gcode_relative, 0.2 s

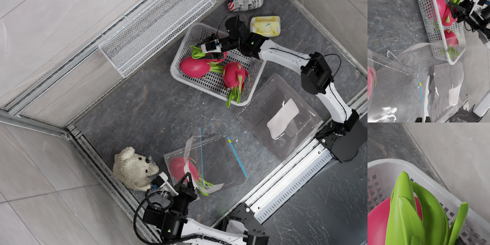R 614 -49 124, 48 79 -39, 88 -42 24, 46. L 270 313 240, 45 -73 -51, -5 -59 81, 2. Camera 305 304 1351, 11 -9 -99, -65 -76 0

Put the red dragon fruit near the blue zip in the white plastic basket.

T1 G91 G1 X-13.3 Y-3.5 Z10.0 A0.5 B2.6 C-1.0 S45.6
T2 G91 G1 X0.0 Y0.0 Z0.0 A0.0 B0.0 C0.0 S0.0
